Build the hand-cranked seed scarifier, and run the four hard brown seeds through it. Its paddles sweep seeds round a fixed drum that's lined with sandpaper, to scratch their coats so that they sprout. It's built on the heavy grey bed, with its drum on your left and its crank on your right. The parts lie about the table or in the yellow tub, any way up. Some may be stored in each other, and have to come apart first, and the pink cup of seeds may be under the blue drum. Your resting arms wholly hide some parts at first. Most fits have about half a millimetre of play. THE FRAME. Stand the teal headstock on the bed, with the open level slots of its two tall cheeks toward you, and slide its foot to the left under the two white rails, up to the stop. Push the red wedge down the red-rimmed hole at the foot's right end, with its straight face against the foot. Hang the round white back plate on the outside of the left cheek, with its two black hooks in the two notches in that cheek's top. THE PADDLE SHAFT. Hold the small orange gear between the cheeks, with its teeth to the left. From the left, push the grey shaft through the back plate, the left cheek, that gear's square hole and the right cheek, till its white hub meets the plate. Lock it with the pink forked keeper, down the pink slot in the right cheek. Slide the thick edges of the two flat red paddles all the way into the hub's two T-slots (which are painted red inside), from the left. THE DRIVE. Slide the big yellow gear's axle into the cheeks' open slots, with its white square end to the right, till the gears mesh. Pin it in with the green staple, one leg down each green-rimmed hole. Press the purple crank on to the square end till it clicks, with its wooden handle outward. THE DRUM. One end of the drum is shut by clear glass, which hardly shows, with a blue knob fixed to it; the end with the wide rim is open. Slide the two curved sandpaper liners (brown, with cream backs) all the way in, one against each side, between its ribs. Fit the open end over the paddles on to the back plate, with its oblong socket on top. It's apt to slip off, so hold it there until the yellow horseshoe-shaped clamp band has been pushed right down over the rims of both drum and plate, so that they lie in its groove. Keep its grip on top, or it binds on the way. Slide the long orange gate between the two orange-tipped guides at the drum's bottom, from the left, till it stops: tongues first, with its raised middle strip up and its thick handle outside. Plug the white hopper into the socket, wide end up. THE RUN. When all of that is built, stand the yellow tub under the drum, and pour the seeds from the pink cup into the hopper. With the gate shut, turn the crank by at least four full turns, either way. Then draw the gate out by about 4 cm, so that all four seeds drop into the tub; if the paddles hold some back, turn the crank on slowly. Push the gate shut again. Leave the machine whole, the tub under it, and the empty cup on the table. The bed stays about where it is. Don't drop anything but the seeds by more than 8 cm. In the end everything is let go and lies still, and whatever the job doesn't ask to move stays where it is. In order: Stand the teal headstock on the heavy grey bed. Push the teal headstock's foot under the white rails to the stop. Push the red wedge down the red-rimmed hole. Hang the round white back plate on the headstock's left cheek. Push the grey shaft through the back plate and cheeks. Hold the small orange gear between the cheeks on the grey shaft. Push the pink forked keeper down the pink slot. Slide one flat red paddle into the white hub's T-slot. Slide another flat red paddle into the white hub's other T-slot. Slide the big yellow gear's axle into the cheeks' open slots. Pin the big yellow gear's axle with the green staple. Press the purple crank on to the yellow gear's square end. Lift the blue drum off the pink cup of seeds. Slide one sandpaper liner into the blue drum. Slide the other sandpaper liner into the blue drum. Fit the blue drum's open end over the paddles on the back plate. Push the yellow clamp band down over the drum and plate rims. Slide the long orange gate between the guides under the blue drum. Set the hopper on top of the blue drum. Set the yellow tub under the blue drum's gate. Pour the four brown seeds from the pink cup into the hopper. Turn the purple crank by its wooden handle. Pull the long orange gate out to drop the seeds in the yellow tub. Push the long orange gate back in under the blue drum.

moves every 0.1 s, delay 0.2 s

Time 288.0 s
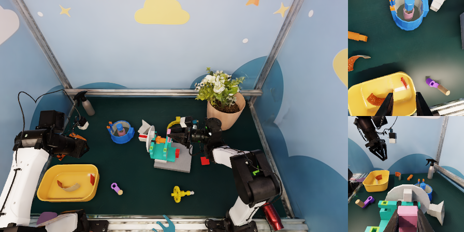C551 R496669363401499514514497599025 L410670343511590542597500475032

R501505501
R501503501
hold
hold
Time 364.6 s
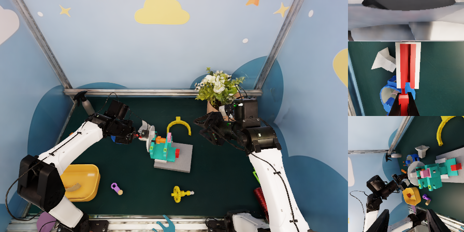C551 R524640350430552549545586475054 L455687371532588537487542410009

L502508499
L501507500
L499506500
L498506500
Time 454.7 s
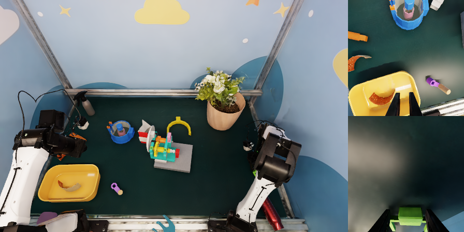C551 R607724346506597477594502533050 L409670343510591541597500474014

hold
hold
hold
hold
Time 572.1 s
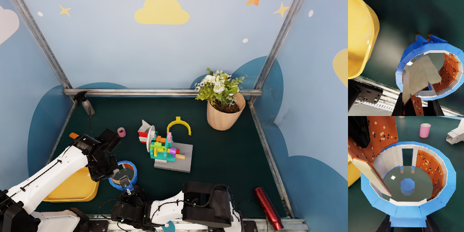C551 R452712318456548576587500550038 L434695324499600502587499550003

L499513498
L499512498
L499513498
L500500500500500500497
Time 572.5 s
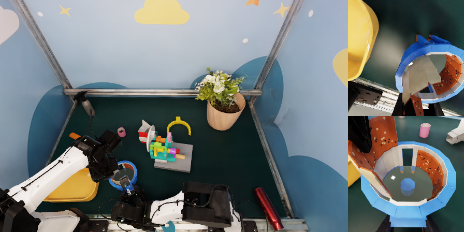C551 R452712318456548576587500550038 L434696324499600502587500550003

hold
hold
hold
hold
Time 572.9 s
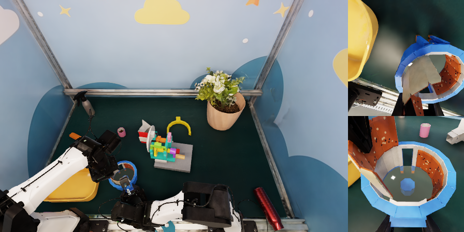C551 R452712318456548576587500550038 L434696324500600503587499550003

hold
L499499499
L499496499498500501497
L499496498496500502497
L499497498495499503497
L499502497495499502497
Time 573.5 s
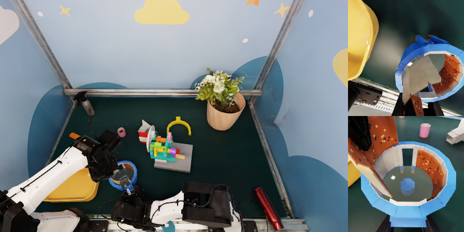C551 R452712318456548576587500550038 L435695324500600503587499550003

L498505496496499502497
L498504496
L499504497
L499504497
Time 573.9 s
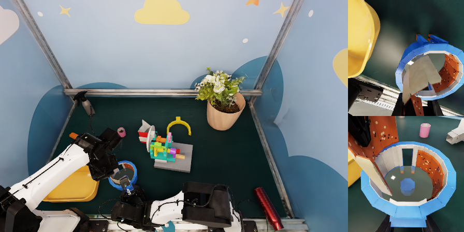C551 R452712318456548576587500550038 L435694324498600500586501551003

L499504497
L499504497
L499504497
L499503498
L499503498
L499502498
L499502498
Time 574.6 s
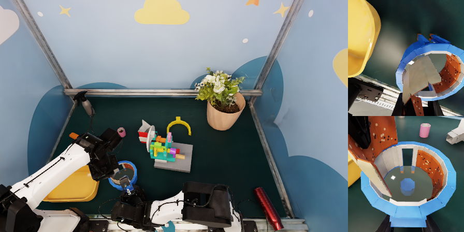C551 R452712318456548576587500550038 L435695324498600499586502551003

L499502498
L499501498
hold
hold
hold
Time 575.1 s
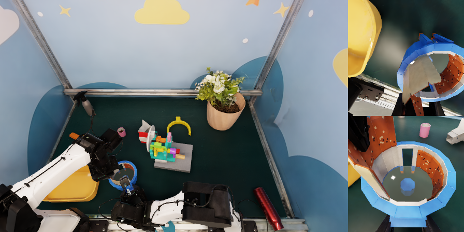C551 R452712318456548576587500550038 L434695323497600498586503551003

L500501500
L500502500
L500503501
L501502502
L501503502
L501504502
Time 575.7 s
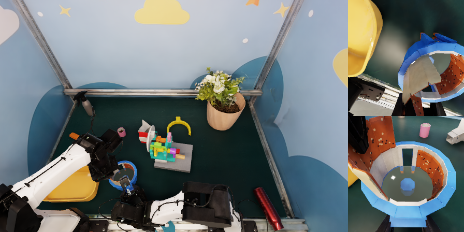C551 R452712318456548576587500550038 L434696323497600497586504551003

L501507502
L501508501
L500507501
L500500500
hold
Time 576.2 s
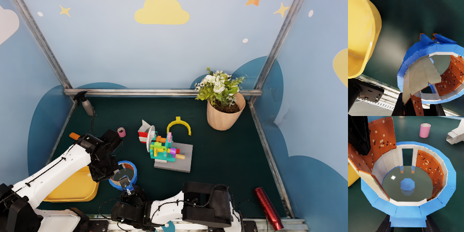C551 R452712318456548576586500550038 L434696323497600498586504551003

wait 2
L500501501
L500502502
L500503502
L500504502
L500505501
L500506501
L501509501
L501512501
L501509501
L500508502
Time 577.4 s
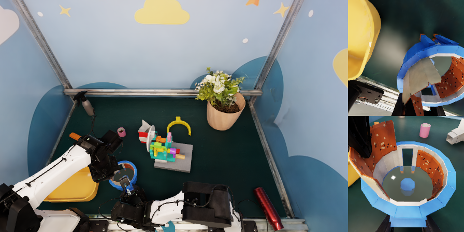C551 R452712318456548576586500550038 L434698323497600498586503551003

L500509501
L500509501
L501509501
L500510501
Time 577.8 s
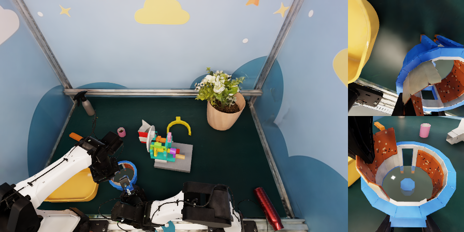C551 R452712318456548576586500550038 L434700323497600499586503550003

L500509501
L500507501
L500503501
L500502501
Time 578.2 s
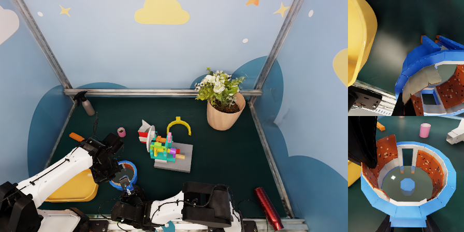C551 R452712318456548576586500550038 L434702323497600499586503550003

L500502501
L500502501
hold
hold
hold
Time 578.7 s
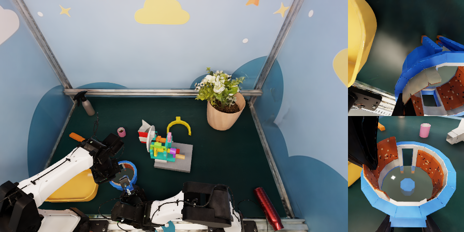C551 R452712318456548576586500550038 L434703323497600498586503550003

L500501500500500500514
L500500500500500500510
L499500499500500500507
hold
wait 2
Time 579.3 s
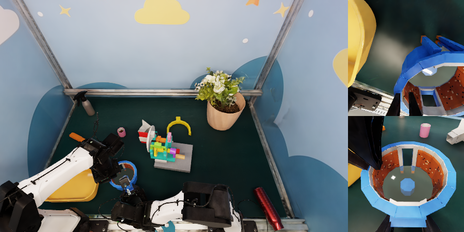C551 R452712318456548576586500550038 L434703323497600498586503550013

L500491500
L501482500
L501474500
L503467503
L502475502
L501484500
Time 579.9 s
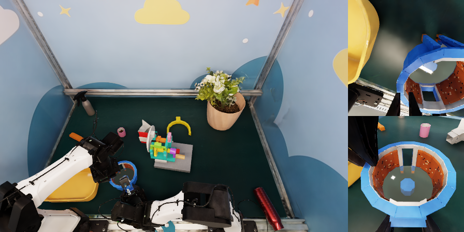C551 R452712318456548576587500550038 L434701323497600497586504550013

L499491498
L500492500
L501492502
L502492503
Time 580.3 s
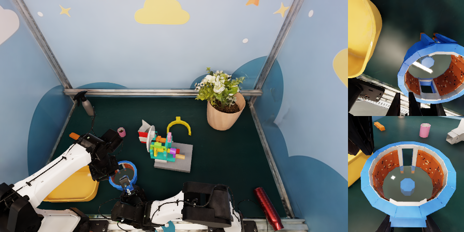C551 R452712318456548576587500550038 L434696323496600497586505550013

L502493503
L502495502
L501497501
hold
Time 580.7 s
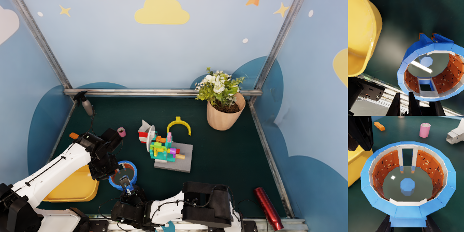C551 R452712318456548576587500550038 L434695323497600498586504550013

hold
hold
hold
hold
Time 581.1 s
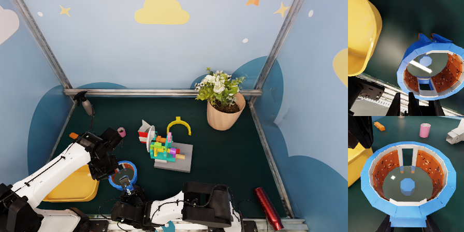C551 R452712318456548576587500550038 L434694324497600498586504550013

L496493505501498496508
L492487510503495493508
L487477516505492488518
L484471518507492484514
R500487500 L484468519509493482522
R500475500 L485467519511494482515
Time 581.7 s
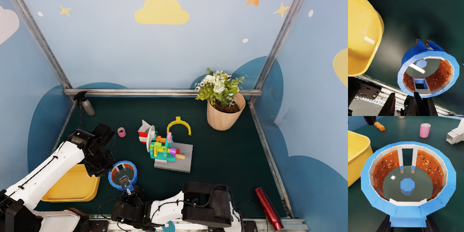C551 R452712318456548576587500550038 L431690327505600502581495558030

R501458502497502504490 L487466520513495482521
R502442505495504508490 L487466522514496483513
R501428508492507515490 L487465523517496484507
R497414511490510523490 L488465523519497485500
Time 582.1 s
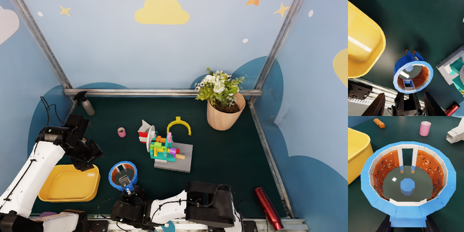C551 R453710317457552574586498551038 L424679334520597516570475567058

R493419514494511524490 L495475517515500490500
R488427515500510524490 L502485513510503494500
R488425515500511526490 L503486514512502495500
R489418516498512528490 L499482517516499494500
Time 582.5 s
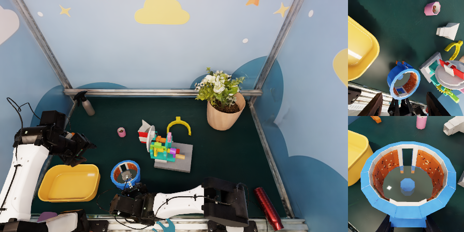C551 R456702316460562567588506548038 L418670338529591530560458568061

R487417517500511528490 L499484516515499495500
R484419518503510528490 L499489514511500497500
R484430516506508525490 L501497511506502498500
R486432516505509524490 L499497513507500497500
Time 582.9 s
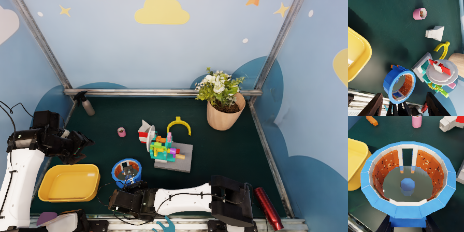C551 R457699316461566564590512543038 L418666339532587539558450565061

R487419518502511527490 L499492515512498496500
R486418518503511527490 L499493514511498496500
R485420518505509527490 L500495511509499497500
R487429516507508524490 L500498511506500498500
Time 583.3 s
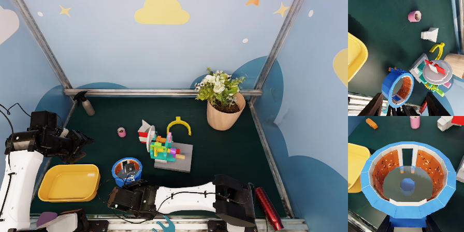C551 R457694317461567563591517538038 L418664341533583544556445562061

R490422517504510526490 L499496513509499497500
R489424518504509525490 L499497512509499497500
R487424518506509526490 L499497511508499497500
R487429517508508524490 L500498510506500498500
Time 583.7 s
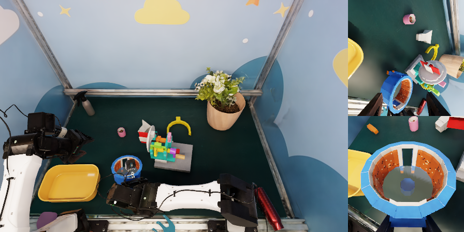C551 R457691317460568562591521535038 L418662341534581548554442560061

R489427516506508525490 L500497511507499498500
R488428516506508524490 L500498511506500498500
R487428517507507525490 L499498510506500498500
R487430517508507524490 L499499510505500499500
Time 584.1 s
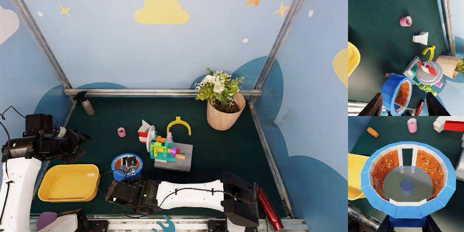C551 R458688318460568561592525532038 L418661342534578552552438559061

R489418518505509527490 L502497510510499497500
R489419518506509527490 L502497509510499497500
R488420518507509527490 L502497509508500498500
R489428517508508524490 L501496511506500499500
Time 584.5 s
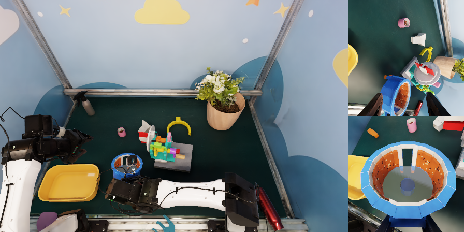C551 R457685318460569560592528529038 L418661342534576555551436558061

R491419518505510526490 L503495512510499497500
R491420518505509526490 L503495512510500497500
R490423518506509526490 L502496511509500498500
R492424517506509525490 L503493512510500498500
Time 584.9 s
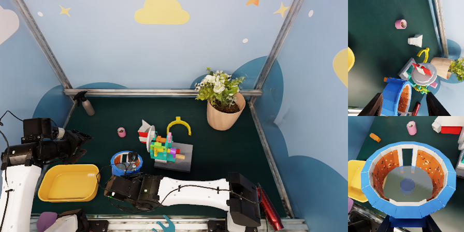C551 R457680318459569559591533525038 L419660342534573559548432556061

R493429516506508523490 L503496511508501498500
R492429516507508523490 L502497510507501498500
R493419519504510527490 L506494510511500496500
R493422518505510526490 L505496510511500497500
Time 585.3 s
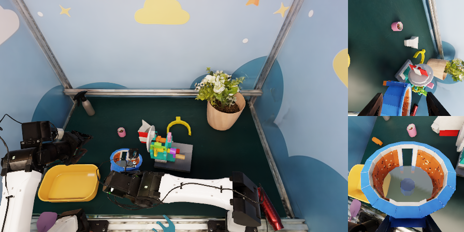C551 R457676319458570558591536521038 L419659342534570563546429553061

R492424518506509525490 L505496509509501498500
R494418519504510527490 L507491510513500496500
R495424517505509525490 L506493511511501497500
R494426518506509524490 L505495510510501497500
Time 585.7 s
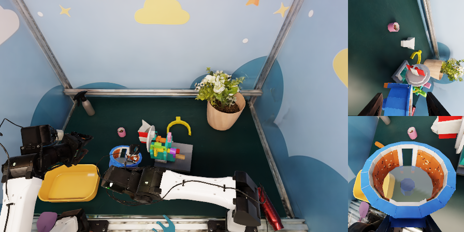C551 R457672319457570557590541517038 L420659342535566567544426551061

R495429517506509524490 L505492511510501497500
R497420520502511527490 L508491511515501494500
R496422521503511527490 L508492509514501495500
R495427521505510525490 L507491509512502497500
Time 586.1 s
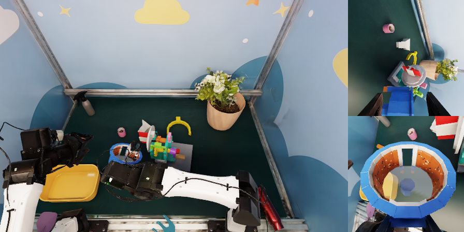C551 R457667320456571556588546511038 L421658342535560572540421547061

R496426521503511526490 L508486511516501495500
R496432518503509523490 L507489511514501496500
R496423526500512528490 L510489509517501492500
R495433524503511525490 L508485510515502494500
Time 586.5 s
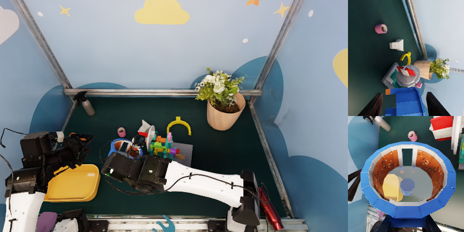C551 R458659322454571554585553502038 L423658342537552577536416540061

R496433528499512526490 L510484509519502492500
R496435532497514528490 L513480509522503490500
R496432538494515531490 L516481508525503487500
R498432543494516533490 L516477507526504486500
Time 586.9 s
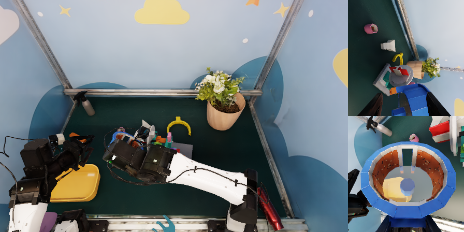C551 R458653325452570553580559493038 L424656341539542582531410532061

R498434543494516533490 L516470506528505485500
R496436542495515533490 L515467506529506485500
R494437541495514533490 L516467504529507484500
R494438536498512531490 L516466501530509484500
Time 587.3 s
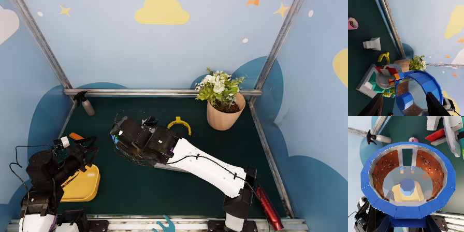C551 R459647336449571548566568469038 L429656342545519587517402513061

R494438532501510530490 L516464498530510484500
R494440523505507525490 L517462498530510485500
R493440517509505522490 L519461498529511487500
R492440514512504520490 L515465497524508490500
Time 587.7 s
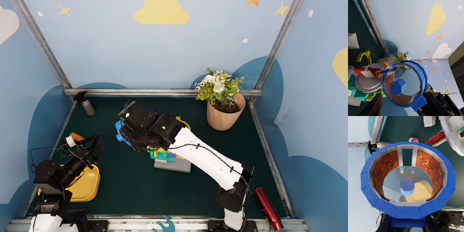C551 R460645344446572544554570453038 L432654343551499586503400497061

R494442514514504518490 L510468498520504494500
R495442515515504518490 L507470497517502497500
R495442515515504517490 L506476500514500498500
R495444515514504517490 L505479501511499499500
